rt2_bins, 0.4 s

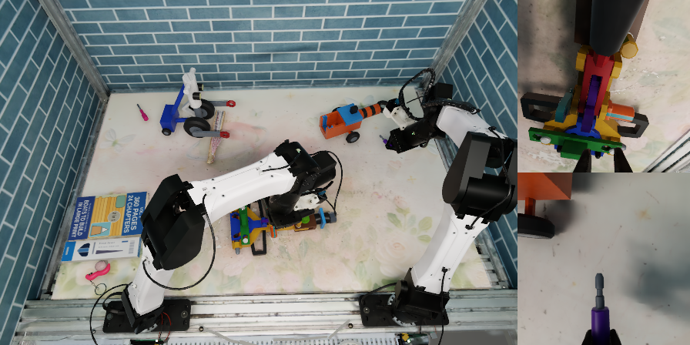R 450 -365 53, 32 25 -91, 39 -91 -11, 11. L 203 -3 100, 0 17 -99, -95 -31 -5, 18. Camera -100 31 833, 51 0 -86, -2 -100 -1

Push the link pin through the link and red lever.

0 114 153 145 143 128 114 255 123 129 127 124 120 157 205
